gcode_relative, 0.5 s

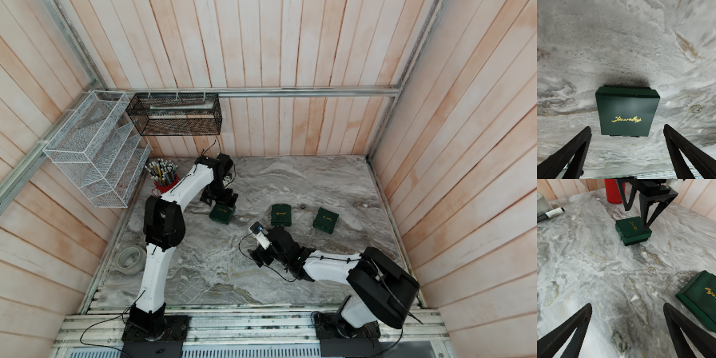R 259 -24 78, 55 59 -59, 76 -65 5, 93. L 427 134 68, -2 1 -100, -26 -97 0, 93. Camera -116 -65 913, 63 0 -78, -1 -100 -1

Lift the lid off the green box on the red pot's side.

T1 G91 G1 X-20.2 Y58.2 Z-33.9 A15.2 B-12.0 C20.2 S93.4
T2 G91 G1 X0.0 Y0.0 Z0.0 A0.0 B0.0 C0.0 S93.1
